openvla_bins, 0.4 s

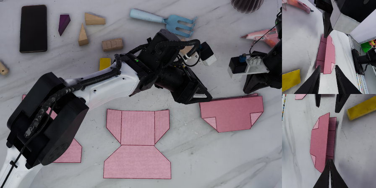R 286 -13 875, -41 62 67, -21 -78 59, 0. L 164 0 847, 85 36 39, 16 52 -84, 36. Camera 850, 2 -38 -92

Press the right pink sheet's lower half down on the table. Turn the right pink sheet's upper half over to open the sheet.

128 128 128 129 128 128 0 128 128 128 128 128 128 97
